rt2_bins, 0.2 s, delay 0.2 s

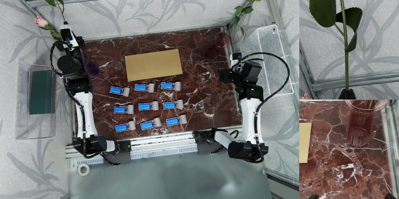R 360 -370 246, 66 1 -75, 0 -100 -1, 75. L 537 354 502, 97 12 23, 17 -96 -23, 3. Camera 108 72 1103, 16 -2 -99, -11 -99 0

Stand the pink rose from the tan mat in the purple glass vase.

0 128 128 128 128 128 128 52 128 137 128 123 123 132 255
